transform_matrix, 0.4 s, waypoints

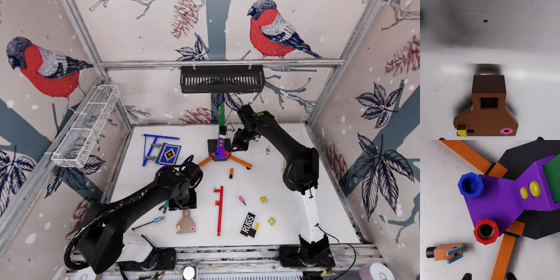R 443 -54 144, 12 40 -91, 96 -27 1, 22. L 176 170 96, 3 -1 -100, 8 -100 1, 56. Camera -126 65 876, 65 -1 -76, -2 -100 -1
right matrix: 0.239 0.963 0.122 0.443 0.876 -0.268 0.402 -0.054 0.420 0.010 -0.908 0.144; gripper: 0.022
left matrix: 0.997 0.077 0.027 0.176 0.078 -0.997 -0.008 0.170 0.027 0.011 -1.000 0.096; gripper: 0.056

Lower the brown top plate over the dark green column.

right matrix: 0.239 0.963 0.122 0.443 0.875 -0.268 0.402 -0.054 0.420 0.011 -0.908 0.144; gripper: 0.021
left matrix: 0.997 0.075 0.034 0.177 0.076 -0.997 -0.006 0.172 0.034 0.008 -0.999 0.019
